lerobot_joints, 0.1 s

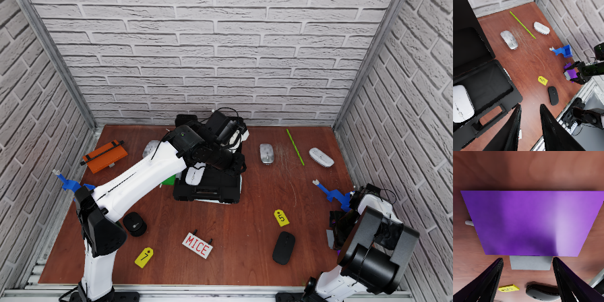R joints -34 89 49 -51 -6 61, 204 -425 31, 3 9 -100, -99 10 -2, 75. L joints -48 115 123 -61 7 -17, 329 -88 259, 29 -52 -80, -58 -76 28, 32. Camera -119 -43 881, 63 -1 -77, 0 -100 2
{"right_j1.pos": -34.1, "right_j2.pos": 88.8, "right_j3.pos": 48.5, "right_j4.pos": -50.6, "right_j5.pos": -5.8, "right_j6.pos": 60.9, "right_grip.pos": 81, "left_j1.pos": -48.0, "left_j2.pos": 114.8, "left_j3.pos": 123.1, "left_j4.pos": -61.4, "left_j5.pos": 7.2, "left_j6.pos": -17.5, "left_grip.pos": 34}

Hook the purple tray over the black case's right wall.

{"right_j1.pos": -33.7, "right_j2.pos": 90.4, "right_j3.pos": 47.0, "right_j4.pos": -48.7, "right_j5.pos": -5.8, "right_j6.pos": 61.4, "right_grip.pos": 82, "left_j1.pos": -48.0, "left_j2.pos": 114.8, "left_j3.pos": 123.1, "left_j4.pos": -61.4, "left_j5.pos": 7.2, "left_j6.pos": -17.5, "left_grip.pos": 34}
